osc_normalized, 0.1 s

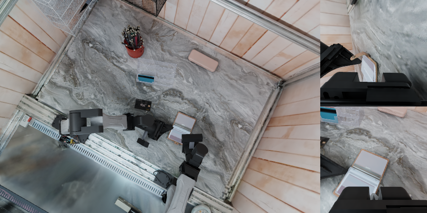R 236 -262 23, 63 35 -70, 49 -87 1, 0. L 253 -153 20, 6 -88 -48, -4 47 -88, 13. Camera 188 -124 1182, 12 6 -99, 47 -88 0

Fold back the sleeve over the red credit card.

[0.000, 0.000, 0.000, 0.000, 0.000, 0.000, 1.00, 0.002, -0.009, 0.004, 0.000, 0.000, 0.000, 0.65]
